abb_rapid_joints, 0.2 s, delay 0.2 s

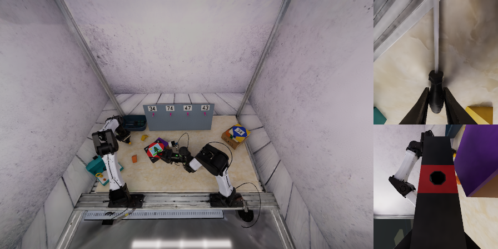R joints 50 116 42 70 -31 86, 243 117 142, 16 99 -4, 5 -5 -100, 30. L joints 17 139 116 -69 0 -40, 440 444 21, -2 -1 -100, 84 -54 -2, 24. Camera -142 -67 893, 66 0 -75, 0 -100 0
T_ROB_R: MoveAbsJ [50.1,115.6,42.2,70.4,-31.4,86.5], vmax, fine, tool0;
T_ROB_R: g_MoveTo 29.9;
T_ROB_L: MoveAbsJ [17.2,138.9,115.6,-68.7,0.0,-40.0], vmax, fine, tool0;
T_ROB_L: g_MoveTo 24.2;

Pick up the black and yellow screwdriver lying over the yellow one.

T_ROB_R: g_MoveTo 0.0;
T_ROB_L: MoveAbsJ [17.6,138.8,115.0,-67.2,-0.1,-39.4], vmax, fine, tool0;
T_ROB_L: g_MoveTo 45.0;
